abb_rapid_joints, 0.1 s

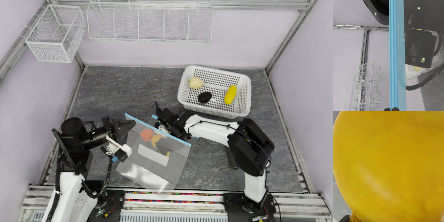R joints 51 114 77 -45 -24 18, 196 44 35, -22 37 -90, 51 -74 -43, 71. L joints 2 36 26 2 61 94, 217 160 266, 49 -87 -8, -9 4 -99, 3. Camera -87 29 845, 53 1 -85, 3 -100 0
T_ROB_R: MoveAbsJ [50.8,114.0,76.9,-44.5,-23.5,18.3], vmax, fine, tool0;
T_ROB_R: g_MoveTo 71.0;
T_ROB_L: MoveAbsJ [1.7,36.4,25.8,2.3,61.2,93.9], vmax, fine, tool0;
T_ROB_L: g_MoveTo 2.7;

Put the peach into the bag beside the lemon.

T_ROB_R: MoveAbsJ [49.9,113.0,77.8,-46.9,-23.6,17.3], vmax, fine, tool0;
T_ROB_R: g_MoveTo 71.7;
T_ROB_L: g_MoveTo 0.0;
